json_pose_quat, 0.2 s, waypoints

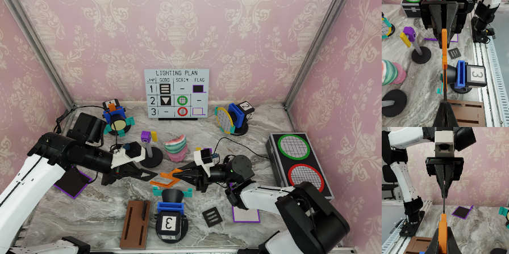R 200 -6 258, -6 99 12, 100 6 0, 8. L 193 107 274, 4 -74 -67, -100 -5 0, 2. Camera -127 -39 879, 63 -1 -77, -1 -100 1
{"right": {"position": [0.200, -0.006, 0.258], "rotation": [0.544, -0.456, -0.484, -0.512], "gripper": 0.008}, "left": {"position": [0.193, 0.107, 0.274], "rotation": [0.278, 0.663, -0.630, 0.295], "gripper": 0.002}}

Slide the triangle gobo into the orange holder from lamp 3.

{"right": {"rotation": [0.544, -0.456, -0.484, -0.513], "gripper": 0.000}, "left": {"position": [0.193, 0.104, 0.270], "rotation": [0.279, 0.667, -0.625, 0.292], "gripper": 0.000}}
